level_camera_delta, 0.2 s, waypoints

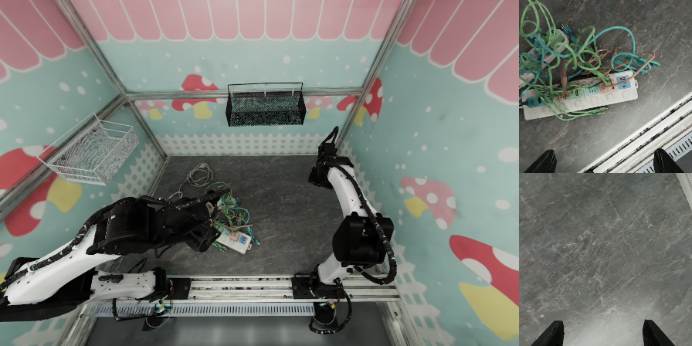R 278 618 452, 17 91 37, 91 0 -41, 57. L -163 506 193, 27 88 40, 82 1 -57, 69. Camera 795, 0 77 63, 100 0 0

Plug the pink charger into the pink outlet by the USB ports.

R500500500499499499501 L504499501500499499501
